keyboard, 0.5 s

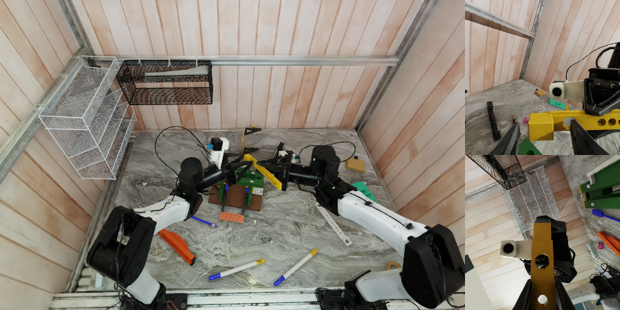R 87 610 450, -94 11 31, -1 93 -38, 23. L 41 626 489, 88 -8 46, 42 -33 -85, 52. Camera 887, 0 78 63, 100 0 0

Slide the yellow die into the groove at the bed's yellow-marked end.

R> w1 x23 L> f1 w1 x2
